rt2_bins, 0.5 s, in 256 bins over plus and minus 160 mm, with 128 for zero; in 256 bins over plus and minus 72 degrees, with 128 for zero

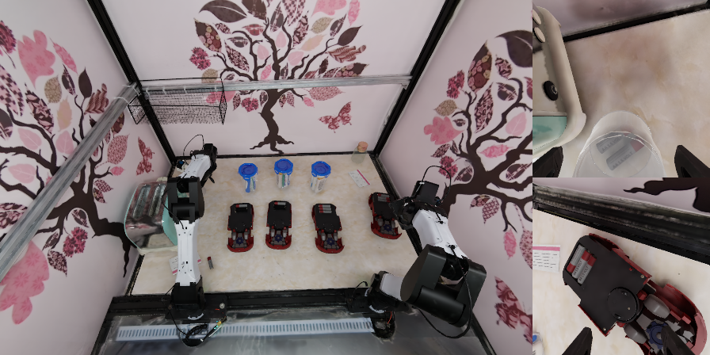R 271 -457 131, 50 -27 -82, -85 -33 -40, 54. L 510 395 72, 15 60 -78, 96 -27 -2, 91. Camera -150 49 860, 65 0 -76, -3 -100 -3

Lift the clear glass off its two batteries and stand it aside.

0 128 128 128 128 128 128 102 127 128 125 128 129 128 12
